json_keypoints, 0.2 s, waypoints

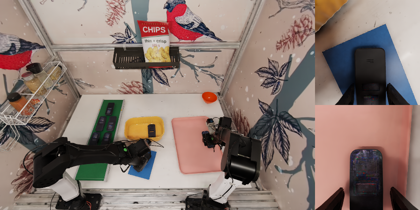R 352 -374 20, 42 9 -90, 21 -98 0, 66. L 197 26 32, 29 -19 -94, -56 -83 0, 46. Camera -131 -86 847, 68 4 -74, 4 -100 -1
{"right": {"points": [301.5, -385.0, 128.2, 343.3, -331.9, 20.0, 361.0, -416.4, 19.9]}, "left": {"points": [162.9, 49.2, 144.5, 179.1, -1.2, 31.9, 215.7, 53.2, 31.9]}}

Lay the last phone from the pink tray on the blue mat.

{"right": {"points": [300.5, -384.7, 127.8, 345.9, -346.2, 19.7, 357.7, -402.2, 19.9]}, "left": {"points": [164.0, 48.3, 161.6, 183.4, 1.1, 49.5, 214.2, 47.0, 49.1]}}
